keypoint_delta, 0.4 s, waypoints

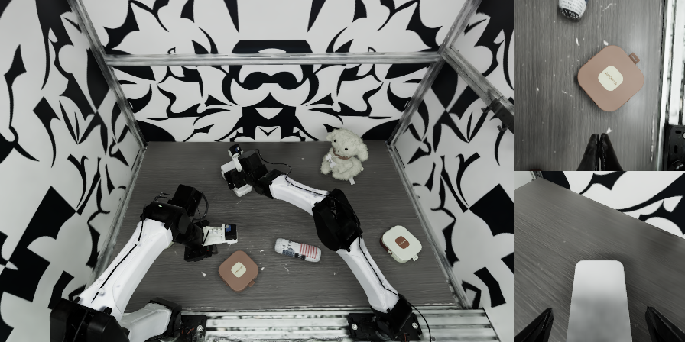R -75 804 645, -47 58 67, 82 0 57, 87. L -120 743 300, 42 91 2, 7 -1 -100, 0. Camera 885, 1 78 63, 100 -1 0

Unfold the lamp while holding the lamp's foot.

R499519499497501498505502501 L500500500500500500500500500
